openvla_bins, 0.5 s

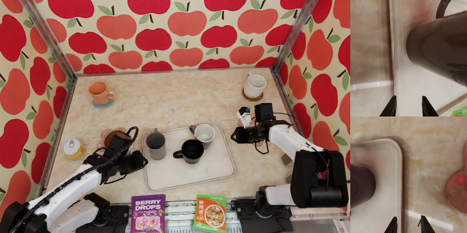R 260 89 923, -38 20 90, 92 2 38, 28. L -131 188 868, 45 18 88, 84 -42 -35, 30. Camera 890, -2 -54 -84

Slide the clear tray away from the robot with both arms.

128 129 128 129 128 128 82 128 128 128 128 129 128 84
